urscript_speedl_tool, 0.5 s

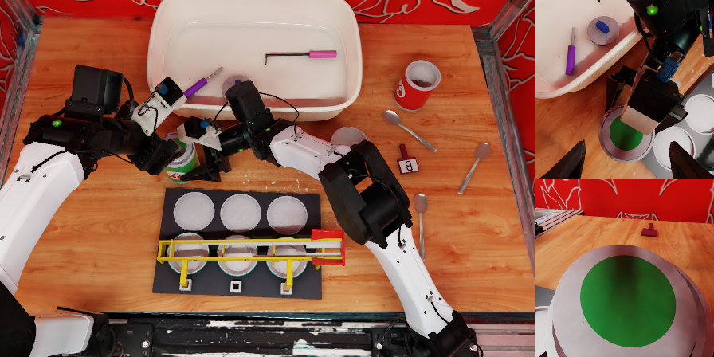R -152 820 372, -92 30 -24, -25 2 97, 76. L -165 709 364, 42 81 41, 69 1 -72, 71. Camera 860, 3 93 37, 100 -3 0

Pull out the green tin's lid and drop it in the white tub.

speedl(in_tool([0.000, 0.000, 0.000, 0.00, 0.00, 0.00]), a=5) # right
rq_move(153) # right
speedl(in_tool([0.001, 0.001, 0.006, 0.01, 0.00, 0.00]), a=5) # left
rq_move(49) # left
